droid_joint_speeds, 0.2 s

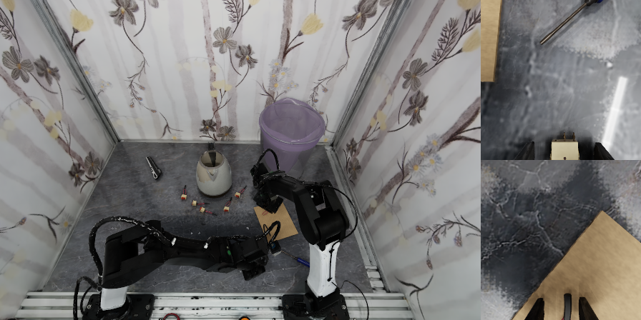R joints 22 114 72 -42 10 56, 359 -187 17, 16 -11 -98, -57 -82 0, 27. L joints -73 114 64 -6 -1 -3, 135 -140 19, 17 -52 -84, -95 -32 0, 42. Camera -114 -52 864, 65 -2 -76, 0 -100 2

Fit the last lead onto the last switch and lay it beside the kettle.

[0.01, -0.02, -0.03, 0.04, 0.00, 0.00, 1.00, -0.01, -0.01, -0.01, 0.00, 0.03, 0.02, 1.00]
